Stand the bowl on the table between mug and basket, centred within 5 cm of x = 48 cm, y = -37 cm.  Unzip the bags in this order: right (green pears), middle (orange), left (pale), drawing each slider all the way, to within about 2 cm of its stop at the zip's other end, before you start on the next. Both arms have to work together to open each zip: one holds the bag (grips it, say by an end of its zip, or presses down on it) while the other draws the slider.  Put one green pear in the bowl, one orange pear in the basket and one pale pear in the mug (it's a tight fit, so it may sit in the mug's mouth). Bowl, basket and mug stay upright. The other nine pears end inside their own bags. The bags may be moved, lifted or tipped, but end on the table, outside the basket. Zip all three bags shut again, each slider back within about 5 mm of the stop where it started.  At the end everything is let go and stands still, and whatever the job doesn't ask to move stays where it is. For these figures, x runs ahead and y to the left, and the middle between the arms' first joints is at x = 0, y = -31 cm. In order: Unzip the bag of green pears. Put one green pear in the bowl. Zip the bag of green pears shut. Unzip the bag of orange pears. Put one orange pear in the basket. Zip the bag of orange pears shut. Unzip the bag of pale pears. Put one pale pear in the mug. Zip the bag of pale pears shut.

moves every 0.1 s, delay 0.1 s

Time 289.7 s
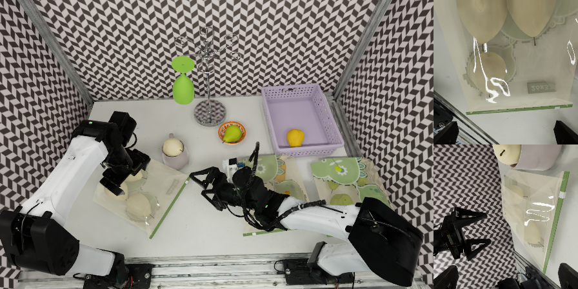C557 R481675330413532538527595483093 L431676335500600501554499584092

L498500502
L499502501
L500502501
hold
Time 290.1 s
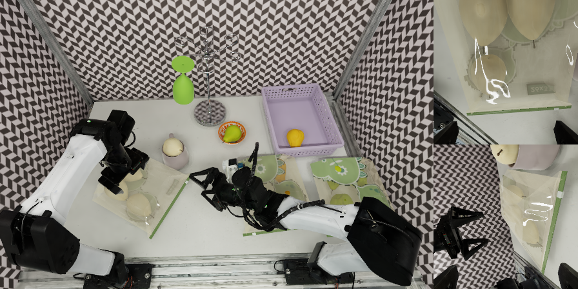C557 R481676330414532538528594483093 L430676335499600501554500584092

hold
hold
hold
hold
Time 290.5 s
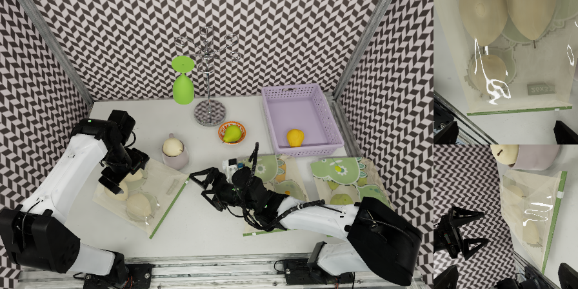C557 R481676330414532538528594483093 L430676335499600500554500584092

hold
hold
hold
hold
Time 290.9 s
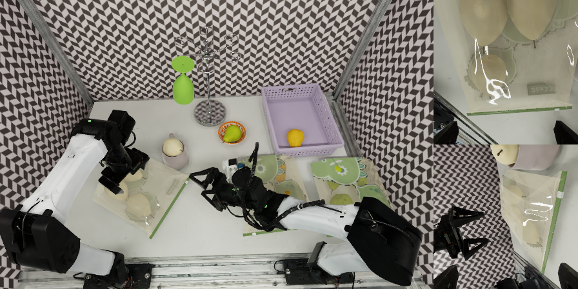C557 R481676330414532538528594483093 L430676335499600500554500584092

hold
hold
hold
hold
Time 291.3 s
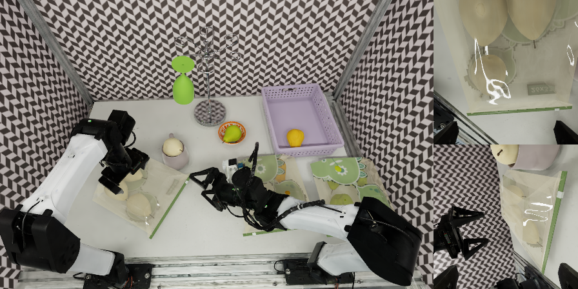C557 R481676330414532538528594483093 L430676335499600500554500584092

done
